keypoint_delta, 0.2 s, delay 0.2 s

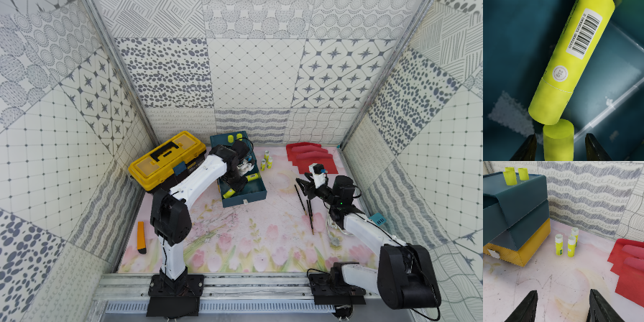R 268 704 481, -53 28 80, 83 1 55, 45. L -17 723 451, 15 98 14, 72 -2 -69, 42. Camera 901, 0 77 63, 100 0 0

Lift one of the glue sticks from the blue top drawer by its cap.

R500501500496500497504501502 L501509501508499504501498511
